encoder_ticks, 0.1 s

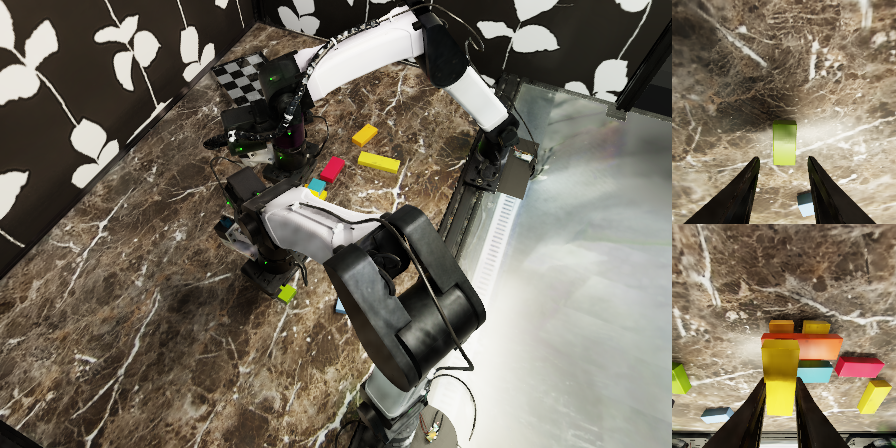R joints 45 132 117 -76 1 43, 324 5 65, -1 -1 -100, 0 -100 1, 28. L joints -26 89 56 -47 -4 -17, 268 185 52, 16 -2 -99, -15 -99 0, 50. Camera 27 455 740, 24 -51 -83, -91 -42 0
2559,3550,3385,1188,2055,2535,28,1753,3066,2681,1512,2003,1854,50

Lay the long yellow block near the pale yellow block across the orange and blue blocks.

2561,3552,3338,1236,2055,2537,16,1753,3068,2682,1512,2003,1854,50
